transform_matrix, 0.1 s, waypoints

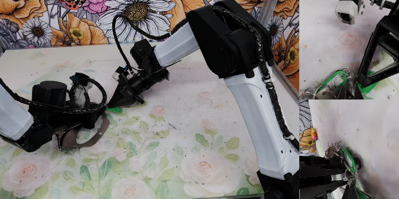R 340 62 26, -24 83 -51, 15 -49 -86, 1. L 328 97 23, 68 -55 -48, -51 -83 22, 12. Camera -137 -39 512, 71 -3 -71, -6 -100 -2
right matrix: 0.960 0.146 -0.238 0.340 0.279 -0.491 0.825 0.062 0.003 -0.859 -0.512 0.026; gripper: 0.001
left matrix: 0.516 -0.514 0.685 0.328 -0.099 -0.830 -0.549 0.097 0.851 0.216 -0.480 0.023; gripper: 0.012

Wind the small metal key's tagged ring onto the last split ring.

right matrix: 0.962 0.142 -0.233 0.340 0.273 -0.491 0.827 0.062 0.003 -0.860 -0.511 0.026; gripper: 0.000
left matrix: 0.487 -0.531 0.693 0.329 -0.091 -0.820 -0.565 0.094 0.868 0.212 -0.448 0.028; gripper: 0.011
